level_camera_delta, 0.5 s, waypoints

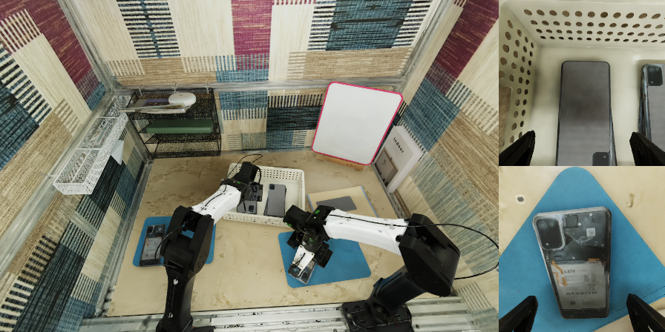R 184 826 293, 1 100 -2, -79 2 61, 91. L -30 796 544, 6 82 56, 99 0 -12, 91. Camera 879, -2 76 65, 100 2 0

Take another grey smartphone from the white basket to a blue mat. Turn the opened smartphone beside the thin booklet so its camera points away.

R497507501502491500501 L505524503499502500501
